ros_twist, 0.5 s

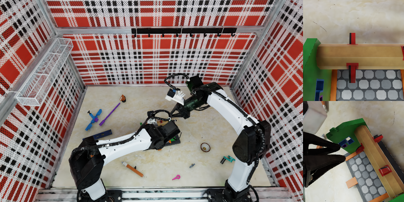R 326 -40 230, -9 74 -67, 90 -23 -37, 0. L 280 59 150, 67 13 -73, 20 -98 1, 20. Camera -121 64 886, 64 -1 -77, -1 -100 0

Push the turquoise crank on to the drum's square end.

right_twist: {linear: {x: -0.074, y: -0.191, z: -0.103}, angular: {x: -0.81, y: 0.01, z: 0.26}}
right_gripper: {position: 0.043}
left_twist: {linear: {x: 0.000, y: 0.001, z: 0.001}, angular: {x: 0.00, y: 0.00, z: 0.00}}
left_gripper: {position: 0.021}
